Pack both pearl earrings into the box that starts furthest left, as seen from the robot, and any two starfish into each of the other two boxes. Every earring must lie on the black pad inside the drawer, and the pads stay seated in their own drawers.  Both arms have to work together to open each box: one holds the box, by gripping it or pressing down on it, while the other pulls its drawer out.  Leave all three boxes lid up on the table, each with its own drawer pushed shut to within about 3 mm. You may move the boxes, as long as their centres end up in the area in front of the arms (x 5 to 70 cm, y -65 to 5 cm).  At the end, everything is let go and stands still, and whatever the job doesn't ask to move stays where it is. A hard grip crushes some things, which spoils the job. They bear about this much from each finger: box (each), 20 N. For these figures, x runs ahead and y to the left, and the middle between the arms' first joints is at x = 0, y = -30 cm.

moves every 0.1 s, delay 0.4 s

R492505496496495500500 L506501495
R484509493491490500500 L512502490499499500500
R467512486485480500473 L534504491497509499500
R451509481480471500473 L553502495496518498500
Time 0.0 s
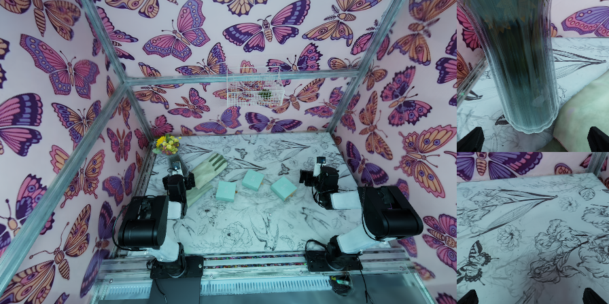C549 R597696389505545589600503493094 L433697388477538590597505523095

R440502481480465499463 L567501501495527498477
R436500479479462498477 L576504504493534498477
R438502477478462496468 L578501508494537498468
R440503475479462494480 L579500512494539498480
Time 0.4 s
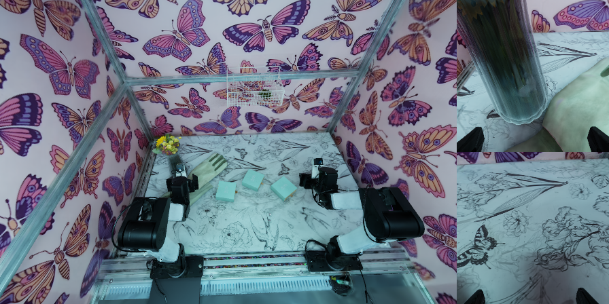C549 R591700385494556583600503505068 L442698386484541590599505515095

R441503476480463492488 L579504510493540499471
R443506476481463490500 L578507508492540500481
R444511477482463488500 L577507507491541501485
R446511478484464487500 L575507506491541501494
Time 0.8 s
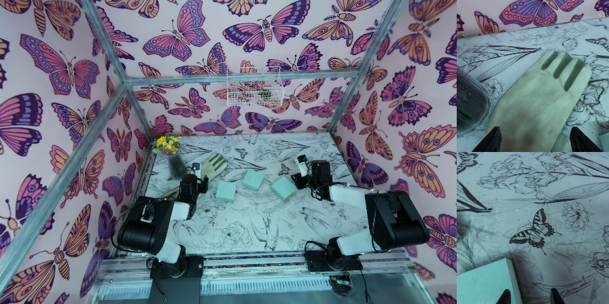C549 R570696382466570563590503544026 L468699389520546586597502477049

R451517489491469489500 L573508505491541502500
R456523498498475492500 L572511502490541502500
R474529498498486495500 L570513500489540503500
R487530498497494498500 L568514499489539503500
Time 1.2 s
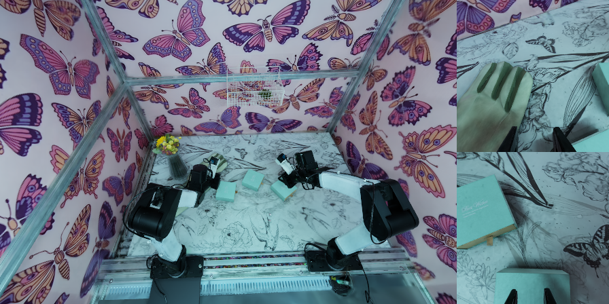C549 R551697379457581539568502573025 L491700394549552570582500442030

R494516502 L556511501492533502500
R497507503 L546509502495527501500
R498503501 L526512502497515500500
R499503499 L513514504499506500500
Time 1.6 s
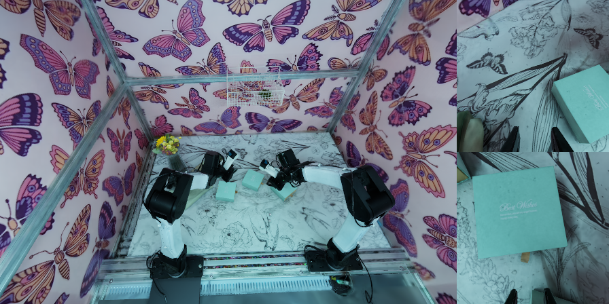C549 R544706377457586528557502582025 L510702399567557547559497420030

R499504498 L506511501
R499504497 L505505501
R499504497 L505500502
R500504497 L505498502
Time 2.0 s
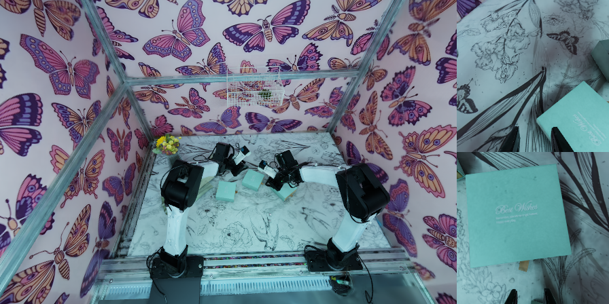C549 R543707378456585529557501582025 L520706402573559533545495411030

R499503498 L505498502
R499501498 L505498502
L505498502
L504498501
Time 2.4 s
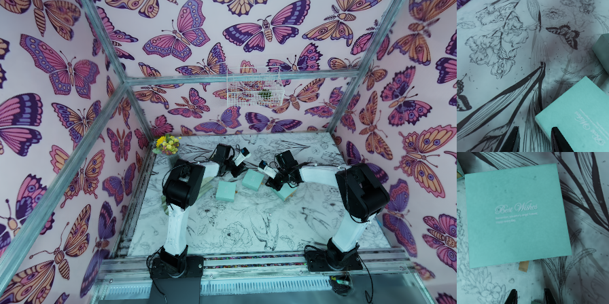C549 R543707378456585529557502582025 L520707402573560533545495411030

L503498500
L502499499
hold
hold
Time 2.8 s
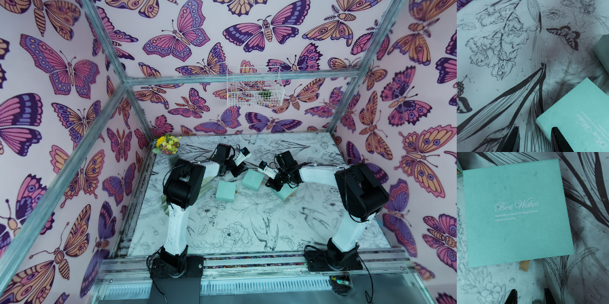C549 R543708378456585528557502582025 L521707403573559533544495410030

hold
hold
hold
R497500504501506500500 L501501495499506500500
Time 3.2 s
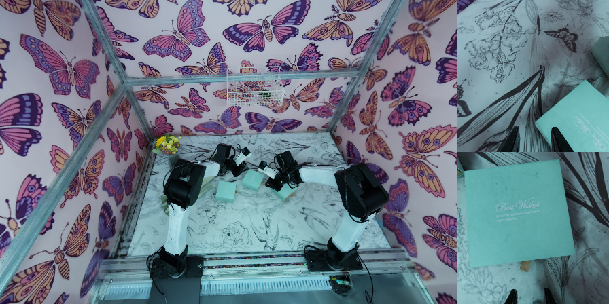C549 R543708378456585528557502582025 L521706403574559533543495410030

R493500508501512500500 L502503491499513500500
R490502510501515500500 L501504489498516500500
R491504512501516500500 L500506486497517501500
R494506513502513501500 L495505493497510501500
R495506514503510501500 L494503501498504501500
R498506511502506500500 L494503502
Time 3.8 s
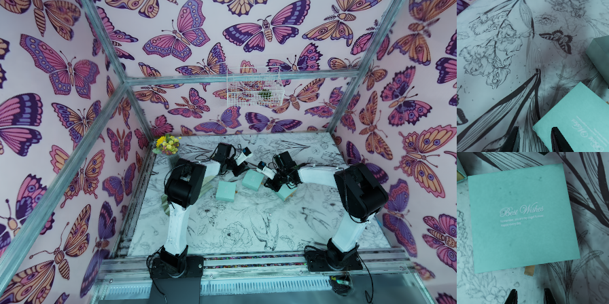C549 R540708377457585530560502580025 L524705402578557526534497406030

R500510505501503499500 L494503501497500501500
R502507503 L494504499497500501500
R502504504 L494504498496499501500
R502502505501503499500 L494504498496499501500
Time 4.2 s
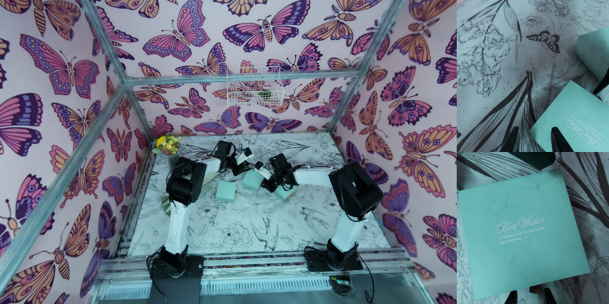C549 R537710379459585533565502576025 L524705402580557521527498404030

R501501505501503499500 L494504498496499501500
R501501505501503499500 L495504498497499501500
R502501505501503499500 L496502499
R502500505 L498501499
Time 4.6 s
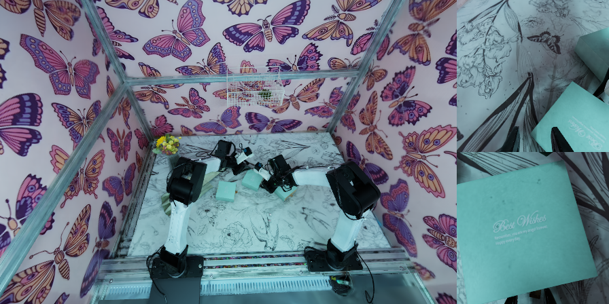C549 R537712378459585532565503576025 L524706402580557520526497404030

R501499504
R500499503
R500499503
R499499502
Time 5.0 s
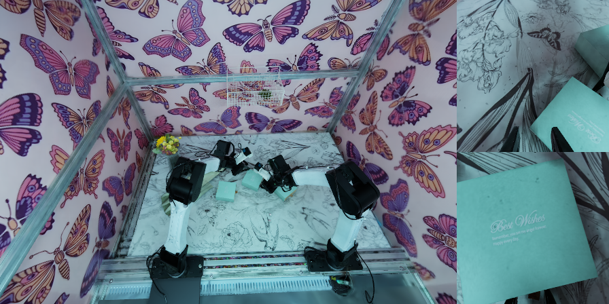C549 R538713379460585533566502575025 L523706402579558519527495404030

R499499501
R499498501
R499498501
R499498501
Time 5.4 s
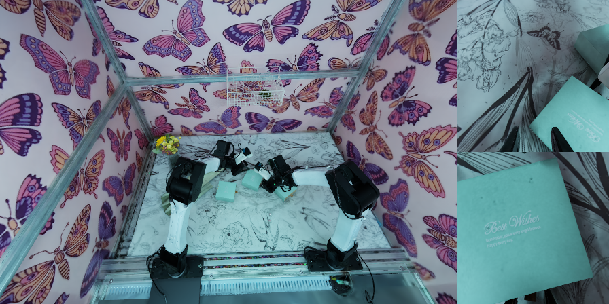C549 R538712380461585534567501574025 L523706402579558519527495404030

R499498501
R499498501
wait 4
R500500500500500500482
R500500500500500500482
R500500500500500500492
hold
R500499501500503500500
R500499502500507500500
R499498503500514500500
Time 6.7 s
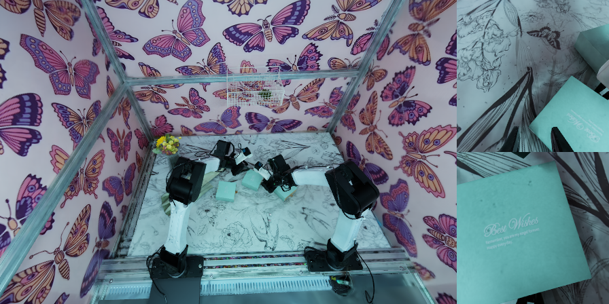C549 R538712380461585534567501574009 L523706402579558519527495404030

R499498505500520500500
R498496506500524500500
R498495507501527500500
R497495508501527500500
R497498507501527500500
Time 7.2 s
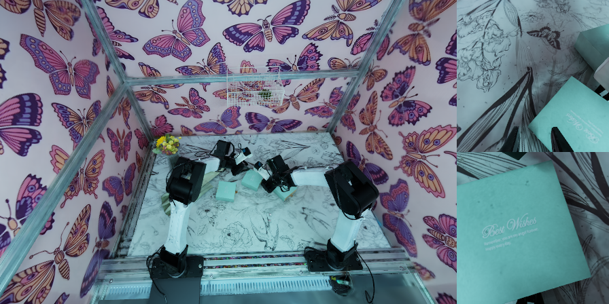C549 R537712380464586537573502568009 L523706402579558519527495404030

R497500506500525499500
R498502505500523499500
R498501505500517499500
R498499505501512499500
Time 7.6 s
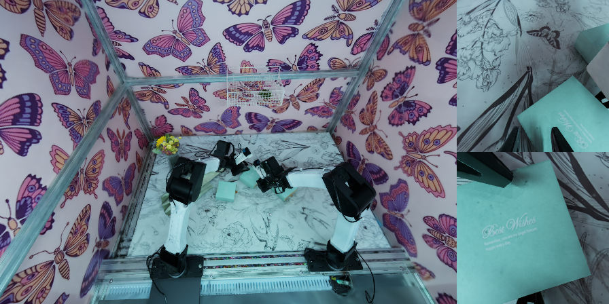C549 R533711381473585546588502548009 L523707401579558519527495404030

R500503503501506499500
R501506501500501499500
R502507500
R502505501
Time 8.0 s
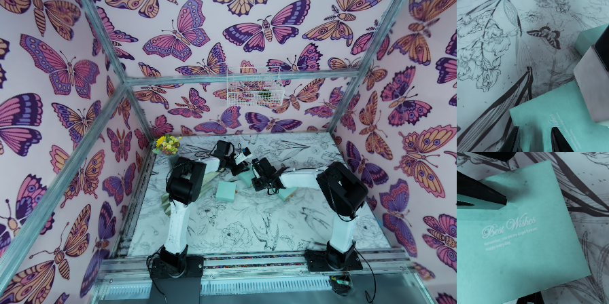C549 R530711383479585549593502536009 L523707402579558519527495404030

R502503501
R502502502
R502502502
R502502502
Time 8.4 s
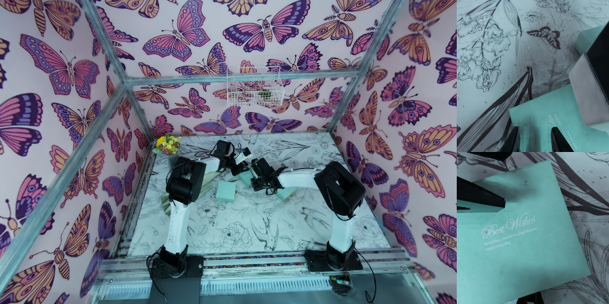C549 R530712382480585548594502535009 L523707402579558519527495404030

R502502501
R502501501
R502501500
R502502499
R502502499
R502502499
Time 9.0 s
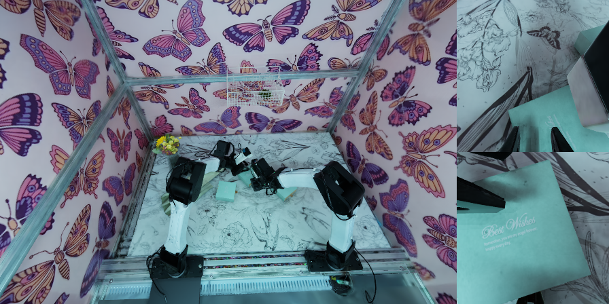C549 R529712383480585548593502535009 L523707402579558519527495404030

hold
hold
L499501502501498499500
L498501503502496499500
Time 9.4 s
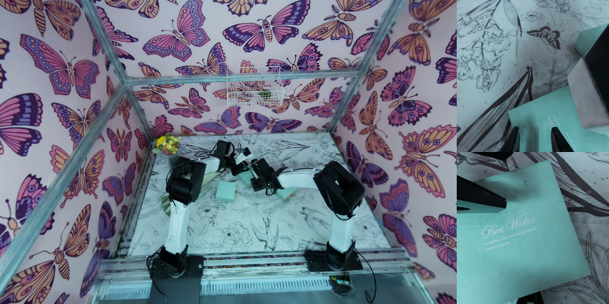C549 R529712383480585548593502536009 L523707402579558519527495404030

L496505502502495499500
L496506503502494500500
L497504506503495500500
L499503508504496499500
L499507506503497500500
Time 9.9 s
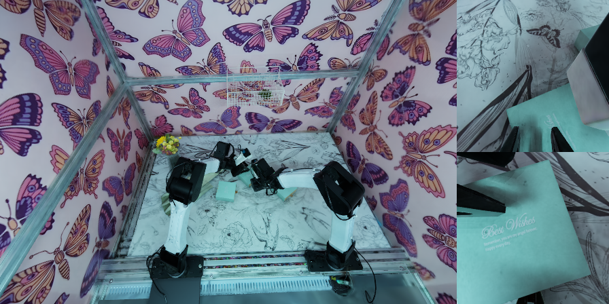C549 R529712382480585548593502536009 L522709400579558520528494404030

L497516502500497502500
L497516501499498502500
L497514502498498502500
L498514502498498502500
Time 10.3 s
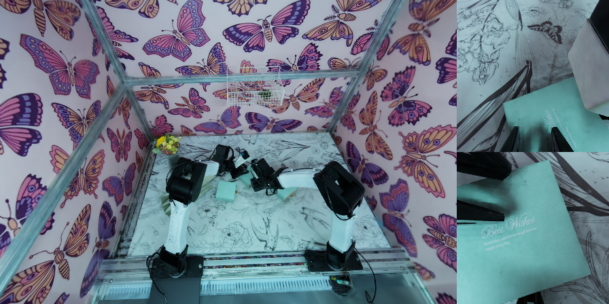C549 R529712382480585548593502536009 L522711400579556523530496405030

L498514502498498502500
L497514502498498502500
L497514501498498502500
L497513501498498503500
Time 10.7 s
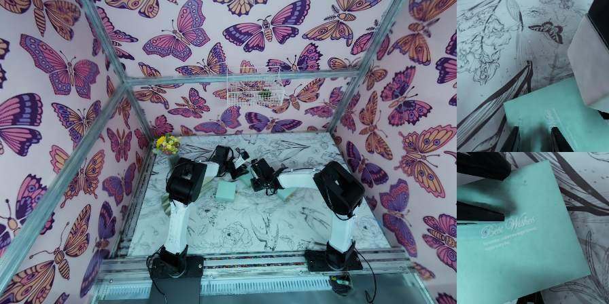C549 R530712382480585548593502536009 L522711400580556523530497405030

L497513500498498503500
R502498496 L497512500497498503500
R505496493 L497512499497498503500
R511495486 L497512499497499503500
R517493478501501500500 L497511499497499503500
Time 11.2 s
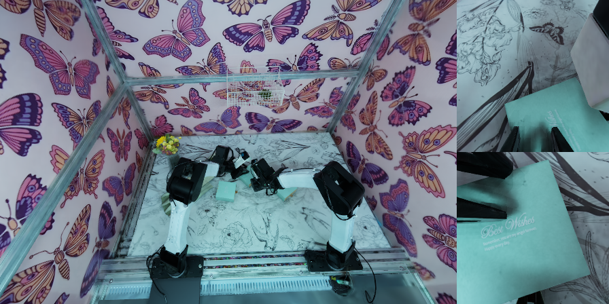C549 R530712382480585549593502536009 L522711401580555523530497405030

R522493471 L497511498497499503500
R522493471 L496511497497498504500
R517494478 L496511497497498504500
R512494483500500500500 L496511497497498504500
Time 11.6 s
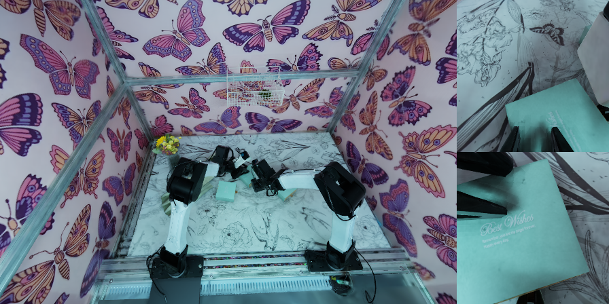C549 R532712380479584550593502536009 L523711401580555523530496405030

R506493490 L496511497498499503500
R502493495 L496510498498499503500
R501492497 L496510498498499503500
R500492497 L496510498498499503500
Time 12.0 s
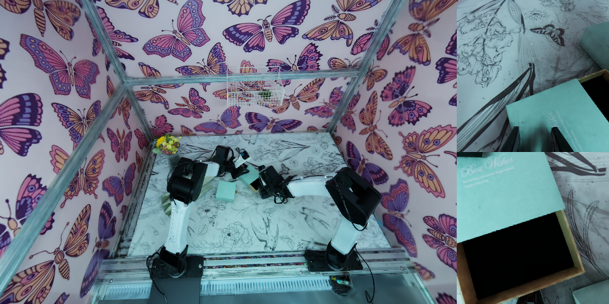C549 R538713372481585549593501536009 L523711401580555524530497405030

R499493498500500500513 L496510497498499503500
R499494500500500500513 L496510497498499503500
R498495500500500501509 L496510498498499503500
R497494500 L496510498498499503500
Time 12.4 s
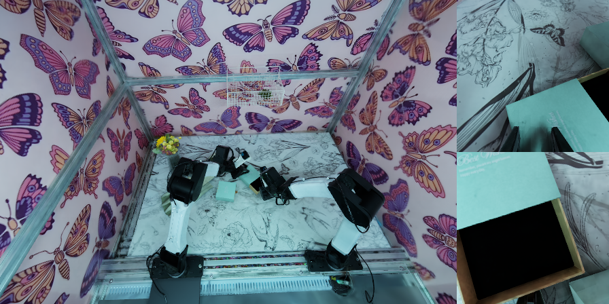C549 R539713372481585549593501536011 L523711401580555524530497405030

R497494500 L496510498498499503500
R497494500 L496510498498499503500
R497494500 L496510498498499503500
R497494500 L496510498498499503500
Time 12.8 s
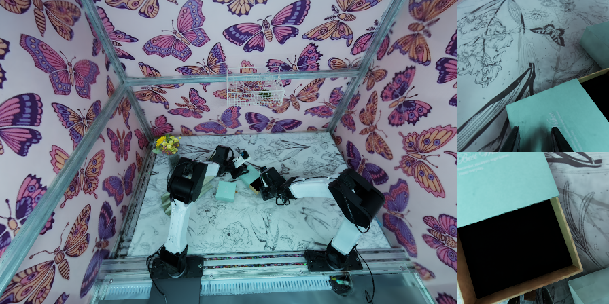C549 R539713371481585548593500535021 L523711401580555524530497405030

R497494500 L496510498498499503500
R497494501 L496510498498499503500
R497495501 L496510498498499503500
R497497501 L496510498498499503500
R497498501 L496510498498499503500
R498499501 L496510498498499503500
L496510498498499503500
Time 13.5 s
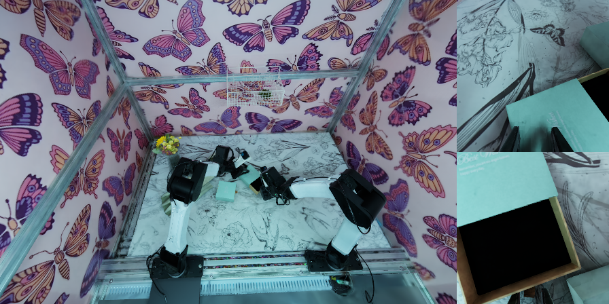C549 R539712371481585549594500535021 L523711401580555524530497405030

L496510498498499503500
L496510498498499503500
L496510497498499503500
R502495498499500498500 L496497498498499503500
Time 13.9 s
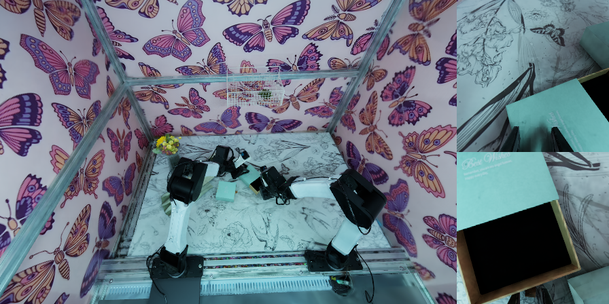C549 R539711371481585549593501536021 L523711401580555524530497405030

R504490495498500497500 L496483498498499503500
R498479489497497497500 L496484497498499503500
R493472483497494497500 L496485497498499503500
R474477474498486498500 L497485497
R461487467499480499500 L497485497
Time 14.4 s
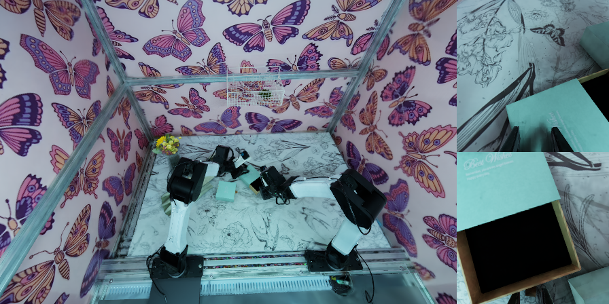C549 R539710371481586548593501536021 L523711401580555523530496405030

R452502460498476498500 L498485497
R449509459499474498500 L498485497
R449512461499474498500 L499485497
R449517462499474497500 L501486499501501497500
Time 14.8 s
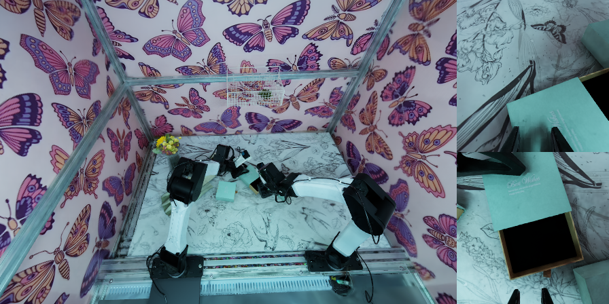C549 R528700364473585546587502549021 L522711401578558523531495405030

R449521462499474497500 L503487499502501496500
R448521461500473498500 L504487501503502496500
R451520463500474498500 L505487502504502496500
R453519465500475498500 L505488503504502496500
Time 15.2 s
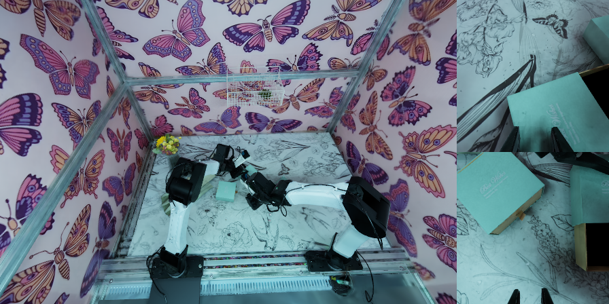C549 R512702349462585535571502570021 L520711400575562523534494406030

R466516476500483498500 L505488503504502496500
R477515485501490498500 L505488503504502496500
R490513494501495498500 L504489504504501497500
R496512499501497498500 L503491504503501497500
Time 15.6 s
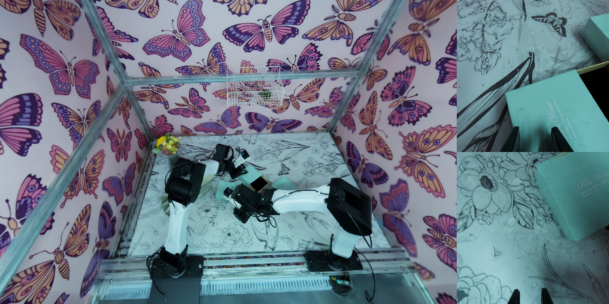C549 R499705338456586525553502585021 L520711400575562522534493406030

R499511501 L502495503
R499511501 L501498502
R499511501
R499511501
